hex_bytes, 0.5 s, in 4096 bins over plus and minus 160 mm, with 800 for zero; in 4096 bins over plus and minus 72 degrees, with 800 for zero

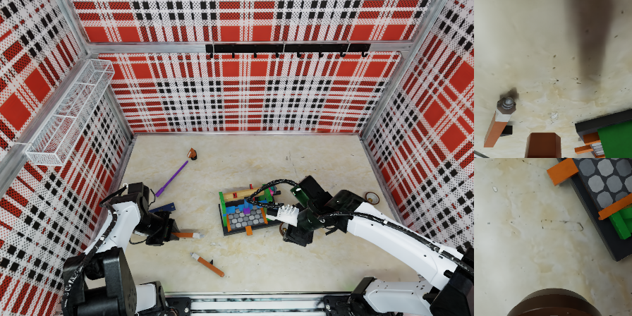R 159 737 318, -37 92 13, 30 -2 95, 55. L -203 796 324, 47 88 8, 10 -14 99, 14. Camera 886, 0 77 64, 100 0 0

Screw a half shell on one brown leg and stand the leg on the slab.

C5F69B777863977642D5C39785AA2E8FB5FC7D7FFF
